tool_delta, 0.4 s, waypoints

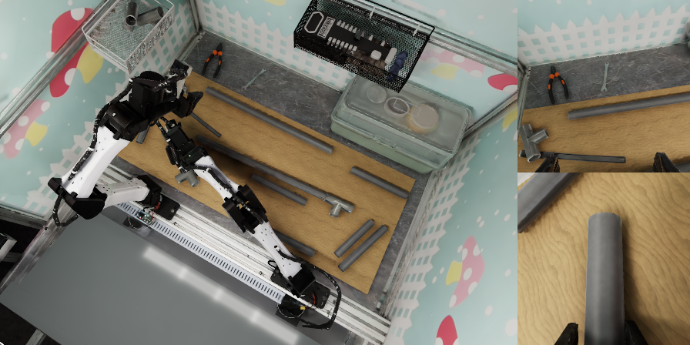R -319 1181 497, -52 74 42, 81 28 51, 35. L -202 861 553, 48 52 71, 81 6 -59, 60. Camera 1206, 0 95 32, 100 0 0

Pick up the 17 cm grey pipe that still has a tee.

R480503507500489499465 L499500500500500500501
